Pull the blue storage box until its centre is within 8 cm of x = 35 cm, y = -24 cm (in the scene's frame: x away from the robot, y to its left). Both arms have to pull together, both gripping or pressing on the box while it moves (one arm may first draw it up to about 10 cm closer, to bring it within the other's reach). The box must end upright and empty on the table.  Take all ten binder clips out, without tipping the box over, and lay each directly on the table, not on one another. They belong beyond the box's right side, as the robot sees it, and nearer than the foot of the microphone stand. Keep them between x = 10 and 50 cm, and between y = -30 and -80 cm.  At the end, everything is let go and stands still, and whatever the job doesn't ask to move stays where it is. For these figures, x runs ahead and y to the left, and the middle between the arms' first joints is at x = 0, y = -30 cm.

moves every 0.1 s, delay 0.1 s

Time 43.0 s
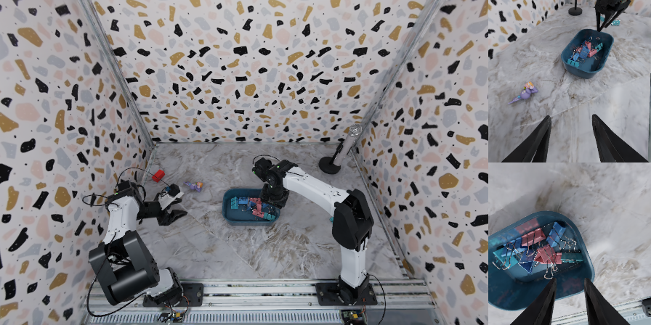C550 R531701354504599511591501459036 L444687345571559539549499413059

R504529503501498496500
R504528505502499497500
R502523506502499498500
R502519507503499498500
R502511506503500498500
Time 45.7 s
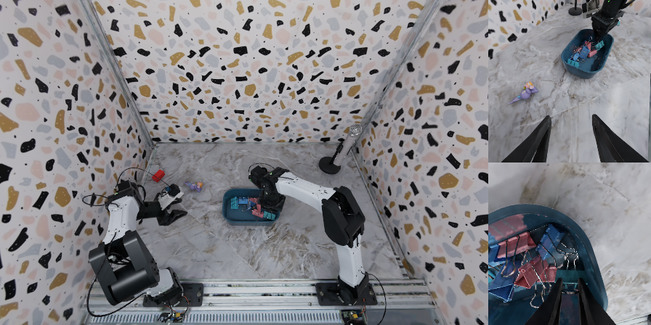C550 R531713354510599510593495462019 L444687345571559539549499413059

R502446497
R504443495
R505459494
R506477493
R507493492
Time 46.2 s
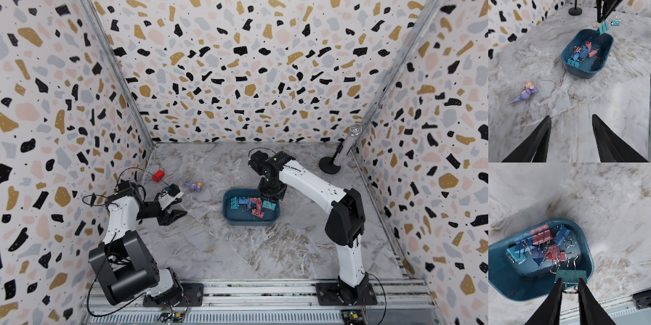C550 R529693356508599511592497462019 L444687345571559539549499413059

R504496495
R502495498
R500495499
R500495500
R500496500
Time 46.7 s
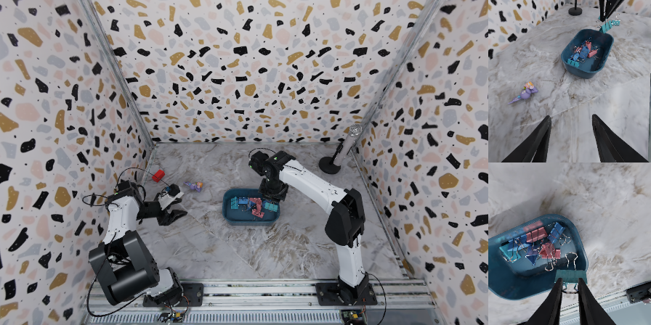C550 R530693355510599509592494462019 L444687345571559539549499413059

R500496500
R500496500
R500496500
R500497500
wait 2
R500502501
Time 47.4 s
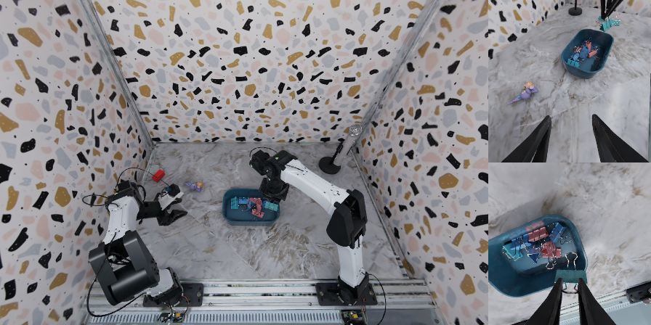C550 R530691355509599510593495462019 L444687345571559539549499413059

hold
hold
hold
hold
R519501492499502501490
R538501484499505502490
